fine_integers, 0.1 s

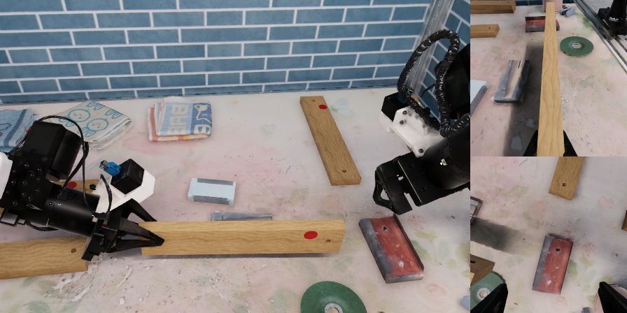R 270 -266 156, 48 9 -88, 37 -92 11, 87. L 238 96 88, 0 -89 -45, -100 0 -1, 18. Camera -124 1 561, 75 -4 -66, -3 -100 3
26962,-26641,15643,29699,6073,7803,8708,23812,9575,8765,15480,-15510,9547,1809

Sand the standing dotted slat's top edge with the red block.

26645,-28216,12408,30807,2593,6080,8788,24122,9933,8151,15936,-15464,9473,0
